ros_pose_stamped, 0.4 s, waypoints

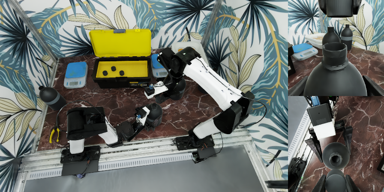R 162 -122 240, -18 42 -89, 92 40 0, 29. L 147 -95 133, 62 -79 2, -79 -62 1, 83. Camera -181 -28 852, 51 -4 -86, -10 -99 -2
right_pose: {position: {x: 0.1619, y: -0.1219, z: 0.2401}, orientation: {x: -0.533, y: -0.813, z: -0.128, w: 0.194}}
right_gripper: {position: 0.0291}
left_pose: {position: {x: 0.1473, y: -0.0946, z: 0.1327}, orientation: {x: 0.632, y: -0.306, z: 0.640, w: 0.314}}
left_gripper: {position: 0.0829}

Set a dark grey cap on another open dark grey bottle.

right_pose: {position: {x: 0.1539, y: -0.1040, z: 0.2267}, orientation: {x: -0.533, y: -0.814, z: -0.127, w: 0.193}}
right_gripper: {position: 0.0242}
left_pose: {position: {x: 0.1474, y: -0.0947, z: 0.1326}, orientation: {x: 0.632, y: -0.305, z: 0.639, w: 0.314}}
left_gripper: {position: 0.0776}
